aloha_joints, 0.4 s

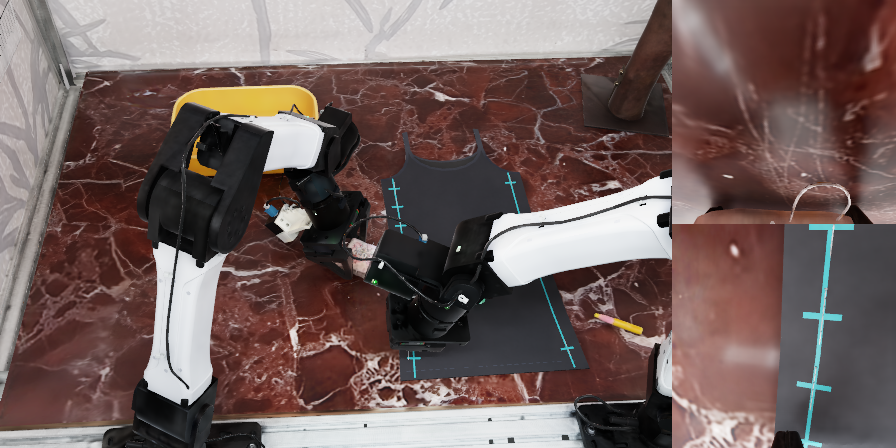R joints 69 98 57 -37 3 68, 132 3 30, 14 18 -97, 2 -98 -18, 1. L joints -29 115 74 -47 22 -96, 290 72 14, -15 -35 -92, 92 -40 0, 60. Camera -315 130 883, 61 -3 -79, -5 -100 0
[-0.500, 2.002, 1.295, -0.814, 0.388, -1.684, 0.64, 1.203, 1.717, 1.002, -0.645, 0.059, 1.179, 0.01]

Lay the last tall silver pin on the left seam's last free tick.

[-0.500, 2.002, 1.295, -0.814, 0.388, -1.684, 0.45, 1.195, 1.715, 0.977, -0.649, 0.052, 1.181, 0.00]
